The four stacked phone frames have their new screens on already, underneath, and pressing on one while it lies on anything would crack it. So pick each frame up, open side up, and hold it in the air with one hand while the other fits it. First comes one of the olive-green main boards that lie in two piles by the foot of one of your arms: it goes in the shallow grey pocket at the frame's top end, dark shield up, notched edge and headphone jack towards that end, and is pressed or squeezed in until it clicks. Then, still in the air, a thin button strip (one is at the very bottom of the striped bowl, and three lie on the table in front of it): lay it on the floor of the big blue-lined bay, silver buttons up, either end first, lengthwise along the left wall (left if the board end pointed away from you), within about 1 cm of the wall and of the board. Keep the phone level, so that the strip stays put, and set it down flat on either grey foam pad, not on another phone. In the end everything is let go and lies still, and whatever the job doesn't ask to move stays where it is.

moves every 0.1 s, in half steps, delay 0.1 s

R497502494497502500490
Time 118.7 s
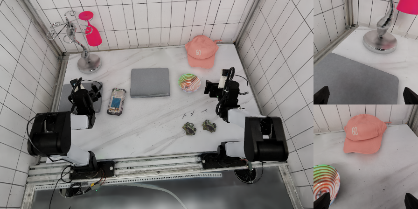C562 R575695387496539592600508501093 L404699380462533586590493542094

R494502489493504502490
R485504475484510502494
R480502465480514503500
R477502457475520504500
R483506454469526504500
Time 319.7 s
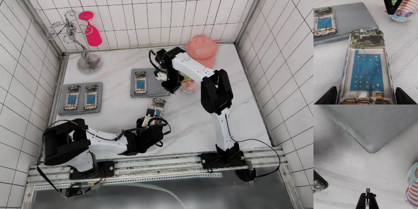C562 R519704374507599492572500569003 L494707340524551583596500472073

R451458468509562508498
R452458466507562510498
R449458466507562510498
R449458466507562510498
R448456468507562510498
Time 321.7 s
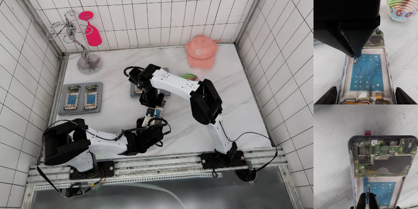C562 R494704352501600493596497473003 L494707340524551583596500472073

R486508506503502506498
R487508505503502506498
R487502505503502506498
R487496505504500507498
R487492505503500508498
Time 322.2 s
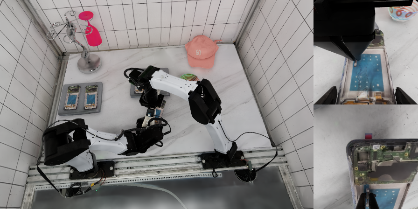C562 R493707352501600492596496472003 L494707340524551583596500472073

R487492505503500508498
R487488505504500507498
R487486505504500507498
R490486505503500506498
R493488504
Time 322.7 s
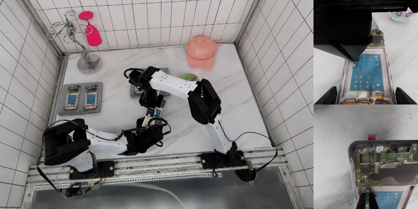C562 R493707353501600493596497472003 L494707340524551583596500472073

R493488504
R493488504
R496488504
R496488504
R497490503
R499492501
R500494500
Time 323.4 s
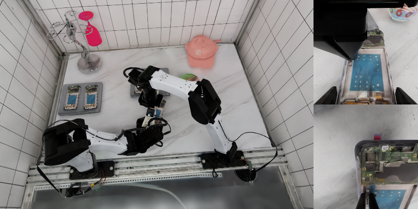C562 R492706353499600493596499472003 L494707340524551583596500472073

R501496499
R501496499
R501496499
R501496499
hold
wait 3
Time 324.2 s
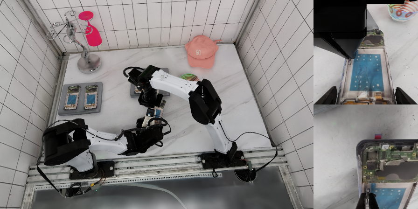C562 R492706353499600494596500472003 L494707340524551583596500472073

hold
R501502499500500500514
R500502500500500500506
hold
hold
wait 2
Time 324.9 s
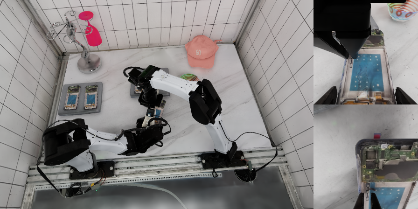C562 R492705353499600494596500472007 L494707340524551583596500472073

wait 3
R500490500
R500476500503500503500
R503450503503500506500
R504426504506502508500
R529434522507510504500
R555454538506518500500
R569482543504520496500
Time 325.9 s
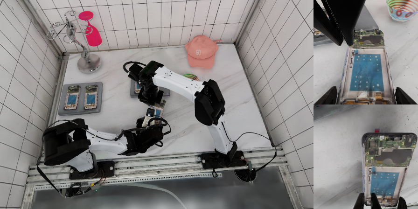C562 R493695355493600498595506470007 L494707340524551583596500472073

R582504550504524490500 L502500507
R585514547504524487500 L502500513500498500490
R582516550505524489500 L503498520
R586512543510526490500 L508498532500494500490
R593510532510526490500 L511498546501492499490
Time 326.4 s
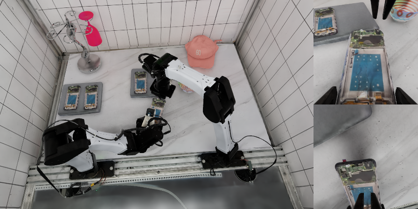C562 R507696362497600498590502456007 L494707340523551583596500473073

R591508523511526491500 L517498552501494499490
R590508513511526491500 L517500557500494500490
R591510506512526490500 L519500562500494500490
R592512498512524490500 L522498567500494497490
R575508499511520491500 L522500576500492497490
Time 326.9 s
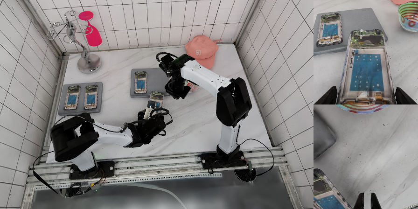C562 R525697362501600501582499442007 L495706351516550585598501481073

R559506501510516493500 L522500584499490499490
R537506507508510494500 L522500567499494499490
R535510503507510493500 L521502569499494499490
R540510502507510493500 L518506572499494501490
R538510500505510494500 L516510565497494503490
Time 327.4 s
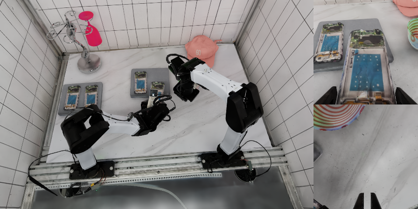C562 R534697360503600504576500435007 L498705367509548587600499490073

R541506500505510494500 L514510570497492503490
R541506500507510493500 L514510573497492503490
R537508502504508493500 L512512563496494502490
R540508499504508493500 L509514569494492503490
R541508497504510493500 L511518570494492503490
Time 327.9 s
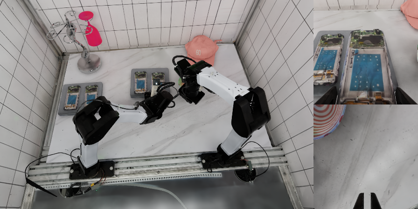C562 R539697358503600505573501432007 L499704380502547588600499498073

R537510496504508493500 L512518560494494503490
R537508496505508491500 L507534551494494503490
R538508497505508491500 L504548542494496503490
R534508499503508491500 L507544531494498503490
R538508497503508491500 L504544523
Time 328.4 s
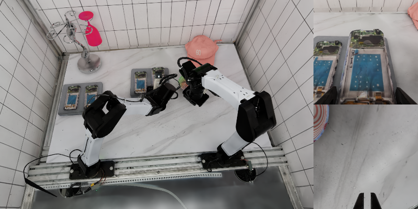C562 R544698355505600506570501428007 L501708390497549587600500503073

R541508494503510491500 L503534517
R537510493503508491500 L508524515
R534508496504508493500 L508526515
R531508496504506493500 L506526514
R534508496503508491500 L506528514
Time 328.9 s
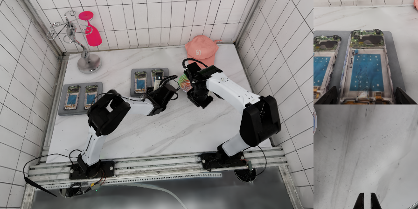C562 R549698353505600507567502426007 L501712391496549587600501504073

R532508498503506491500 L506530514
R528508499503506491500 L506530511
R530508498503506491500 L505530510
R530508498503506491500 L503530508
R530508498503506491500 L503530508
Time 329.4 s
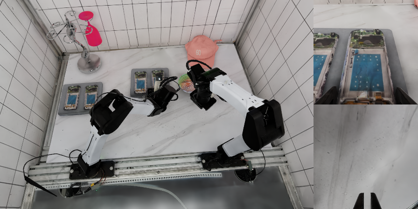C562 R552698352506599508565502424007 L501714391496549587600501504073

R524508501501504493500 L502528507
R520508502501504493500 L500526506
R517508505501502493500 L500524506
R514508505501502493500 L500524506
R514508505501502493500 L500524506
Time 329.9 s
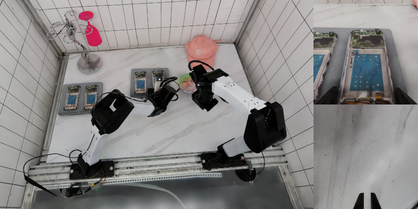C562 R553698351507599508564502423007 L501715392497548587600500504073

R514508505501502493500 L499520504
R513506504500502494500 L500512503
R509504503
R506504503
R501504501
